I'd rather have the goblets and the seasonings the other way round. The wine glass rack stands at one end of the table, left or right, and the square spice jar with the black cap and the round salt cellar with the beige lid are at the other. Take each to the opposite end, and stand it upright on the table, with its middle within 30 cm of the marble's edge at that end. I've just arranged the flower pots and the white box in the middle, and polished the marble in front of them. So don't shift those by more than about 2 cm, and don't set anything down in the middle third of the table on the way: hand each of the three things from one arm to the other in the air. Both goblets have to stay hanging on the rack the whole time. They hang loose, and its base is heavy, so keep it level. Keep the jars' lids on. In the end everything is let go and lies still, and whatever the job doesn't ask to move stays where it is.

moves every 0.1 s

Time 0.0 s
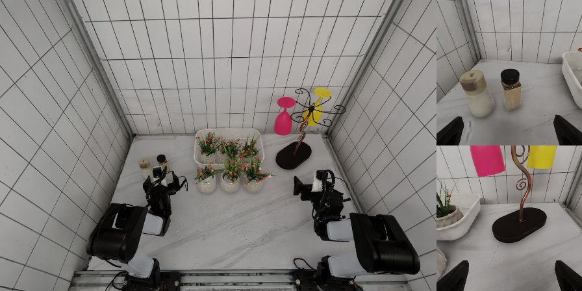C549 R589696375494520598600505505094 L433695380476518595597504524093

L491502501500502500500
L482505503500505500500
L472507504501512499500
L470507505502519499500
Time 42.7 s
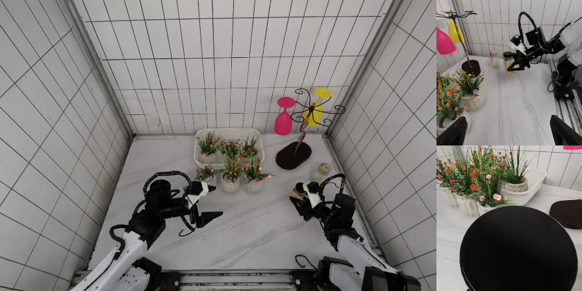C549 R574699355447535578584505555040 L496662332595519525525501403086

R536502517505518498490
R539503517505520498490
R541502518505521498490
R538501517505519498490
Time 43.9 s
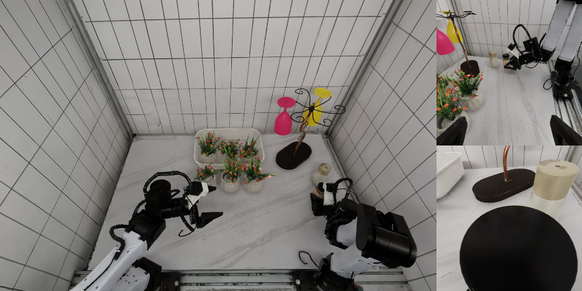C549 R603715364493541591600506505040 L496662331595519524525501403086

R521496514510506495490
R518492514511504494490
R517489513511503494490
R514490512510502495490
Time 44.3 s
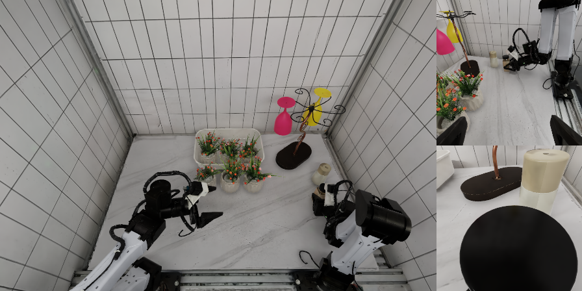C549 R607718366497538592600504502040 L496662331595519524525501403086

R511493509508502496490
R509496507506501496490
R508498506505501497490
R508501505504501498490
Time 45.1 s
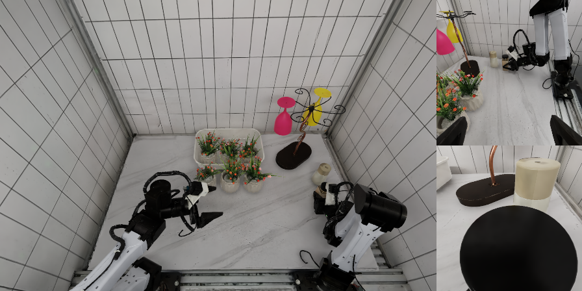C549 R609718368498533595600502501040 L496662331595519524525501403086

R504501500
R504501500
R504501500
R503501500
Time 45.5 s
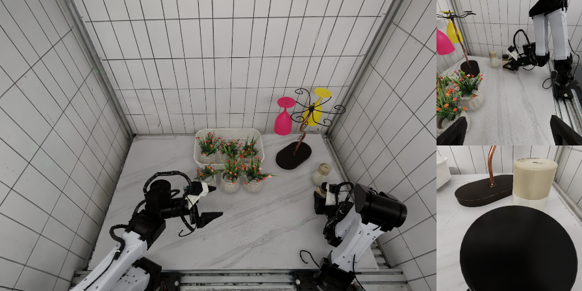C549 R609718368499532595600502501040 L496662331595519524525501403086

hold
hold
hold
R500500500499501499540
R500499500499501500540
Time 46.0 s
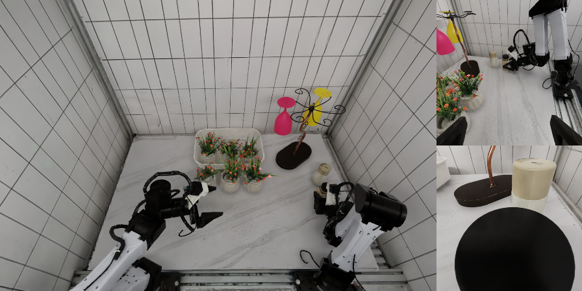C549 R610718368499532595600501501061 L496662331595519524525501403086

R500499500499500500540
R500499500500500500509
R500490498
R499482497
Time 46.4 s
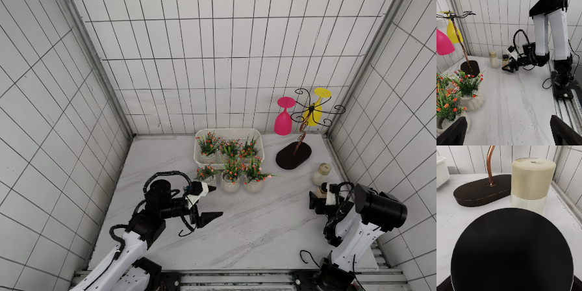C549 R610717368499532595600501500086 L496662331595519524525501403086

R499471495
R498470491
R493466492495500503500
R489463494492500505500
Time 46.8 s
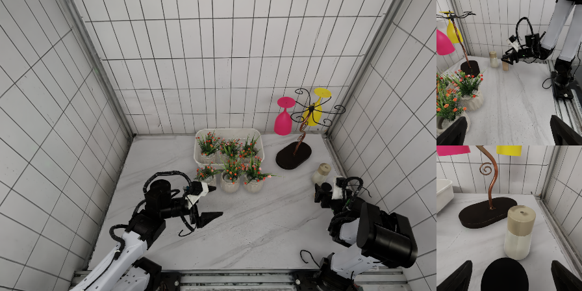C549 R611700369502523597600496499086 L496662331595519524525501403086

R481465512494502507500
R476472529495505508500
R476495536494507510500
R485502535495510509500
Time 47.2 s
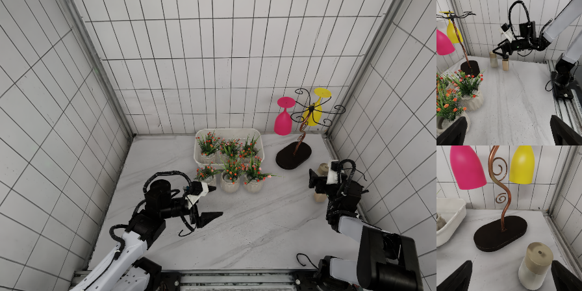C549 R602687378499521598600499501086 L496662331595519524525501403086

R492498534500512507500
R497493525502510505500
R495490528505510504500
R493488533508509504500
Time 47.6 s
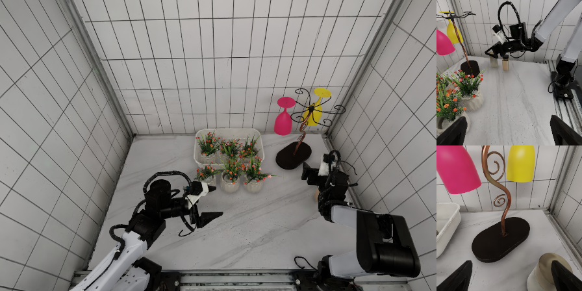C549 R599688386505523597600502494086 L496662331595519524525501403086

R487489541509508504500
R491489531509507503500
R493493528510508503500
R493500529511508503500
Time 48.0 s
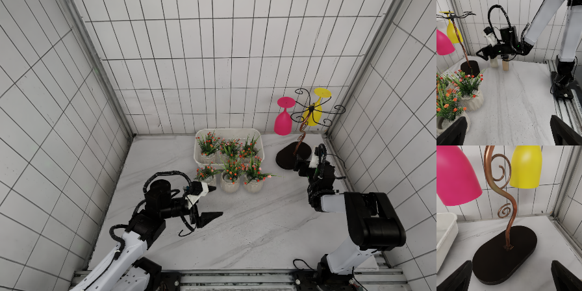C549 R595689397509519598599503490086 L496662331595519524525501403086

R490507533511507503500
R492504525509506503500
R497501515510506503500
R499499509510505503500
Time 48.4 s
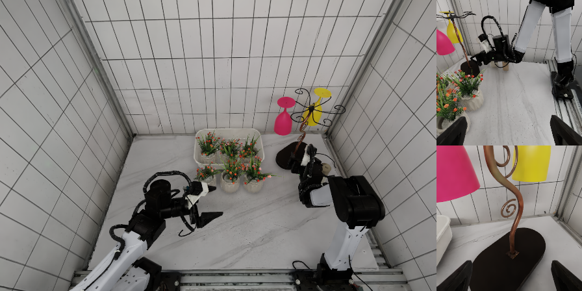C549 R592696406514514598599505485086 L496662331595519524525501403086

R499505507509504503500
R498508506507503502500
R497503505507502502500
R497498505507502502500
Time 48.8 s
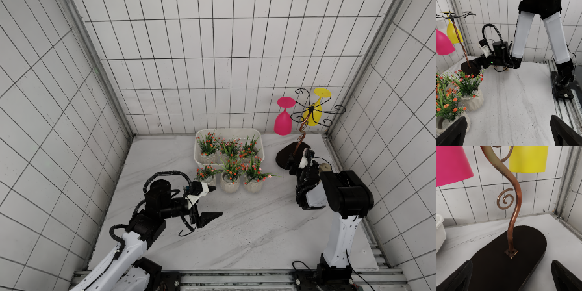C549 R592702407517511598598505483086 L496662331595519524525501403086

R497497504506502502500
R497499504505501502500
R496502503504501502500
R496505503503501502500
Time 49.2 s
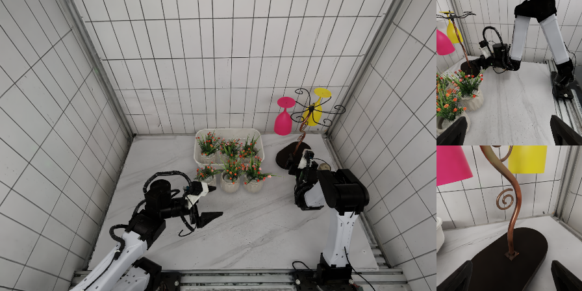C549 R592703408518508598598506482086 L496662331595519524525501403086

R496503502503501502500
R497500502503501502500
R497497501503501502500
R497496501502500502500
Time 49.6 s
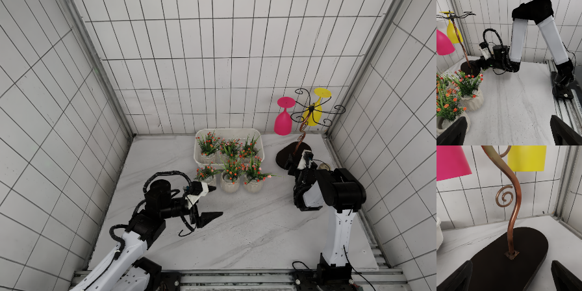C549 R592704408518506598598506481086 L496662331595519524525501403086

R496497501
R496499501
R497498501
R498499501
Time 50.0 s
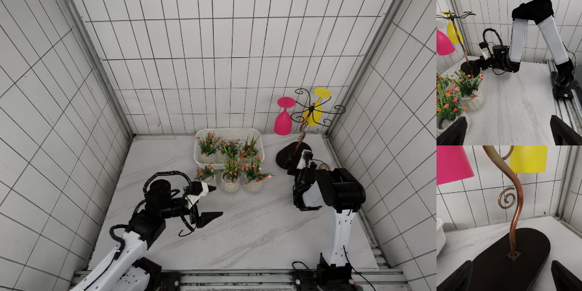C549 R592703409518506598598508482086 L496662331595519524525501403086

hold
hold
hold
hold
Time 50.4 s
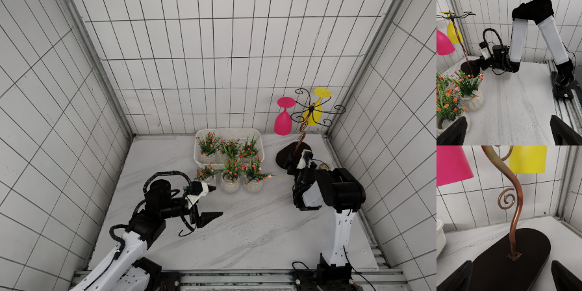C549 R592703409518505598598508482086 L496662331595519524525501403086

R501501507500500500460
R503503514500500500460
R506506526499500500477
R508511530
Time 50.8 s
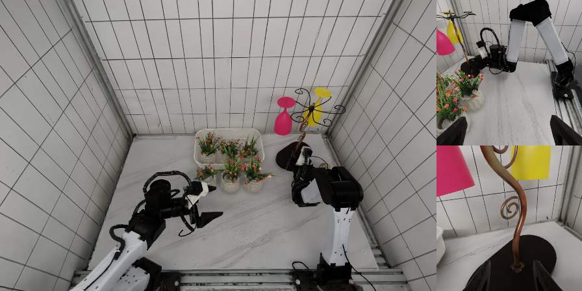C549 R591701414518502598598509482045 L496662331595519524525501403086

R508514529496499500500
R508515524495499500500
R507515519495499500500
R505515516495499500500
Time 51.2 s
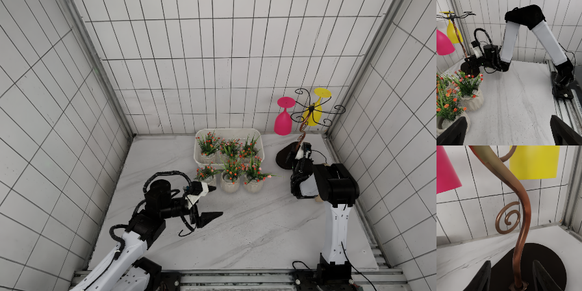C549 R593702423519502598598509481045 L496662331595519524525501403086

R504513513496499500500
R505513510496499500500
R505512509496499500500
R505511509496499500500
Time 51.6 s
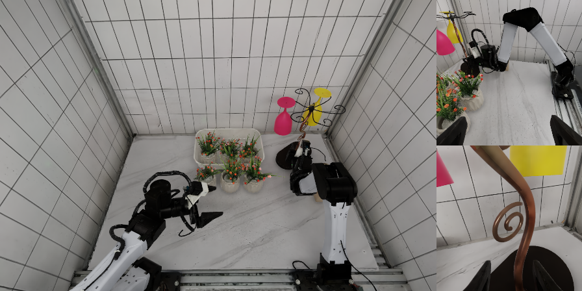C549 R594703426519502598598509481045 L496662331595519524525501403086

R505511509496499500500
R504511508496499499500
R504511505496499499500
R503511503496499499500
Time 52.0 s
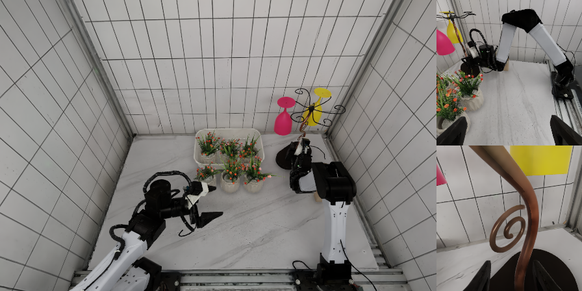C549 R594703429519503598598509481045 L496662331595519524525501403086

R503510501496499500500
R503509501497499500500
R503509500497499499500
R503509500497499499500
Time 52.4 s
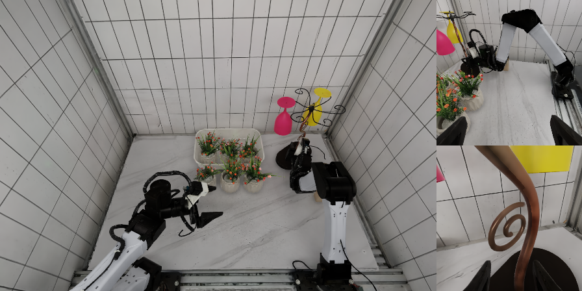C549 R594704429519504598598509481045 L496662331595519524525501403086

R503508500
R502505500
R500502500
hold
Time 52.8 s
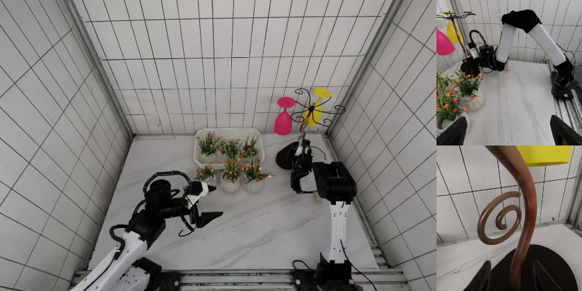C549 R595706429518506598598509481045 L496662331595519524525501403086

hold
hold
R500499500500500500460
R500499500500500500460
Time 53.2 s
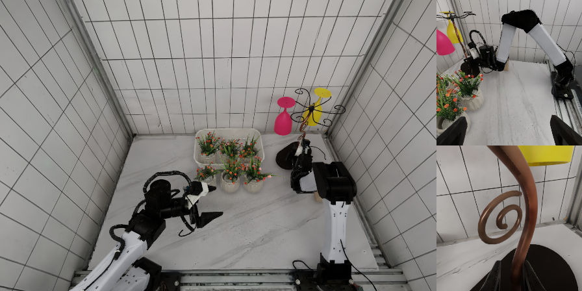C549 R595706429518506598598509481018 L496662331595519524525501403086

R500499500500500500477
R499499500501499499488
R499499500501500499488
R500499500501500499488
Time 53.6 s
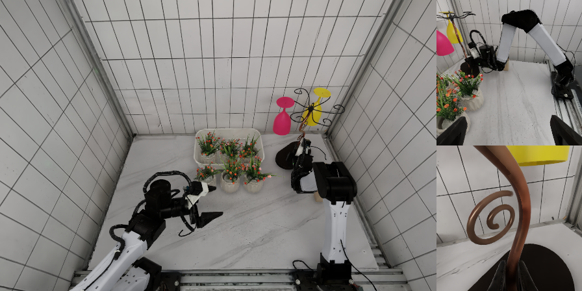C549 R596706429518506598598510481013 L496662331595519524525501403086

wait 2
R500495500
R500491500
R500486500
R500481500
R500482500
R500482500
R500482500
R500482500
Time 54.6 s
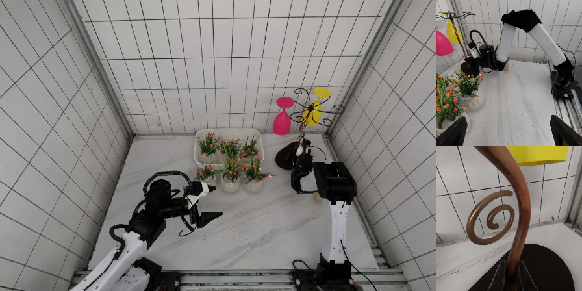C549 R596706429518506598598510481013 L496662331595519524525501403086

R500482500
R500483500
R500483500
R501484500504500500490
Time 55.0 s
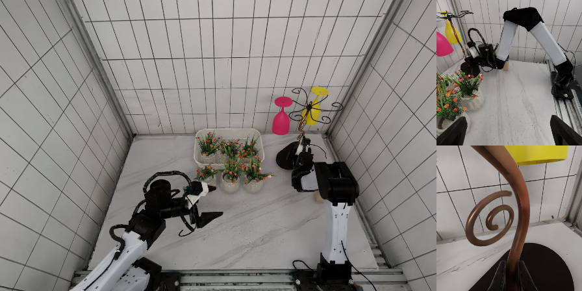C549 R595706429518510598598508481013 L496662331595519524525501403086

R500485500505500500490
R500485500505500501490
R500486501505500501490
R500486501505500501490
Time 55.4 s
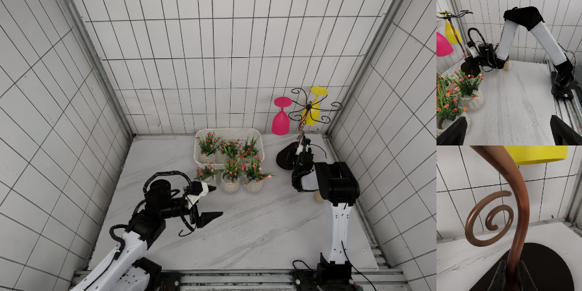C549 R595706428518511598598507481013 L496662331595519524525501403086

R500486501505500501490
R500486501505500501490
R500487501505500501490
R500488502505500501490
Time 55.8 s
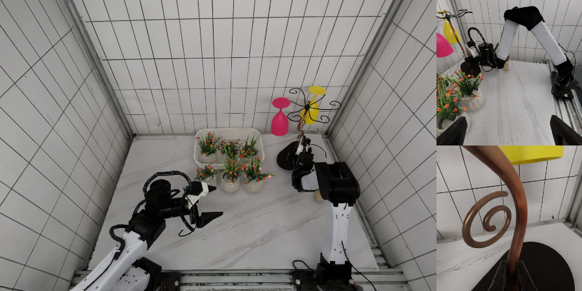C549 R595705428517510598598507482012 L496662331595519524525501403086

R500489501505500501490
R501489501505500501490
R500490501504500500490
R500492501503501500490
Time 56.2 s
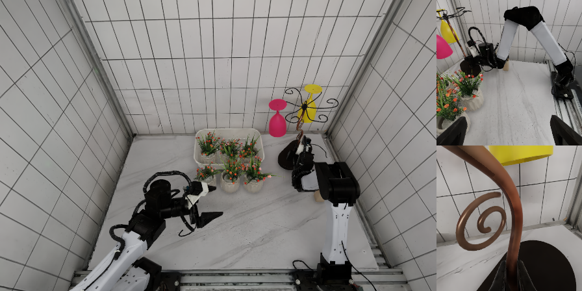C549 R595704429517508598598508482011 L496662331595519524525501403086

R500494501
R501494501
R502495501
R502495501
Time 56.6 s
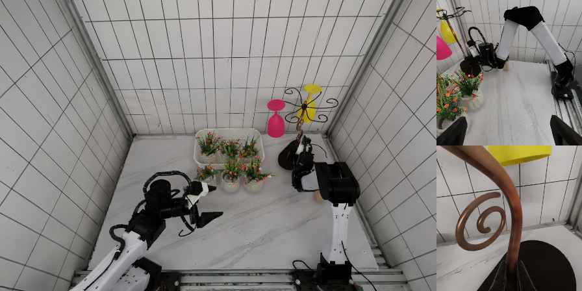C549 R595704429517508598598508482011 L496662331595519524525501403086

R502495501
R502495501
R501495501
R500495501
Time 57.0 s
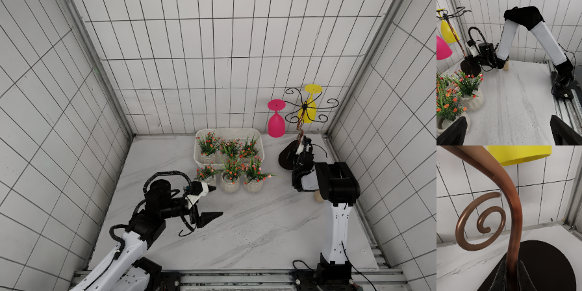C549 R596704428518508598598508481011 L496662331595519524525501403086

R500495501
R500495501
R499495501
R499491501501499501490
R499486500501499502490
R498478499500499506490
R497471498499499509490
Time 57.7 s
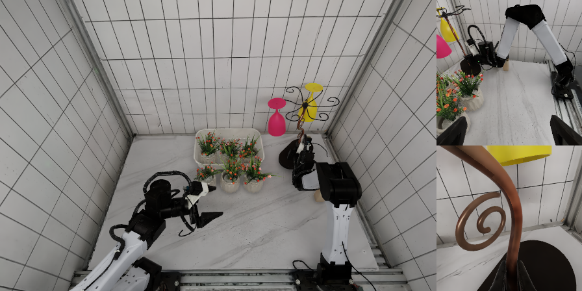C549 R596701428519509598598509481010 L496662331595519524525501403086

R496462496499499511490
R496459495498499511490
R496474496497498509490
R496492497496498506490
